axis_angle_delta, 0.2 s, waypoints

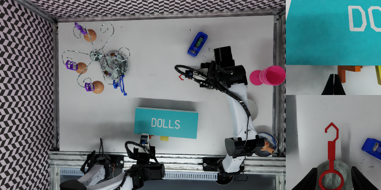R 441 -172 124, 4 36 -93, 100 -4 3, 56. L 135 78 57, 65 -8 -76, -8 -100 3, 0. Camera 377 -4 1071, -2 10 -99, -1 -100 -10

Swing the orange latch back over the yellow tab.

left position: 0.6 0.1 -1.8; rotation: 0.90 0.43 0.02 2.1
